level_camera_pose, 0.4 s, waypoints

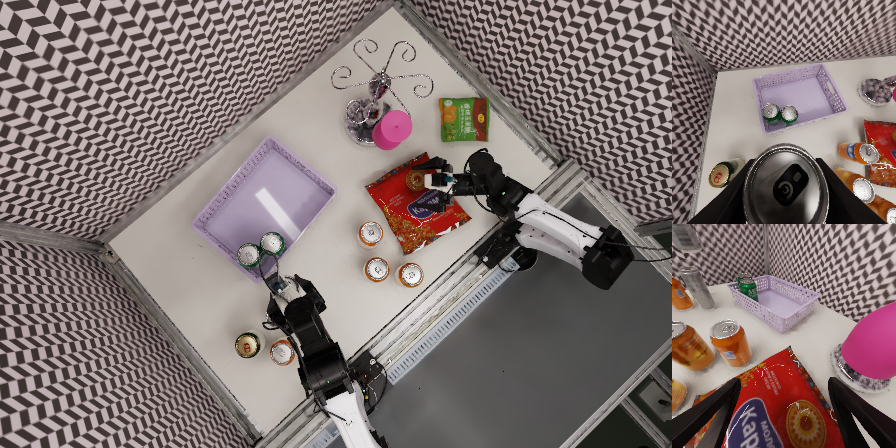R 210 1230 268, -93 36 3, 0 -9 100, 89. L -107 1063 7, -41 69 60, 81 -1 58, 58. Camera 1382, 0 99 14, 100 0 0
R553808317407536503500491600089 L473766252459569560581499558058

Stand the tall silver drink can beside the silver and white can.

R554809323404528501497488599090 L482767242456566562580498560017
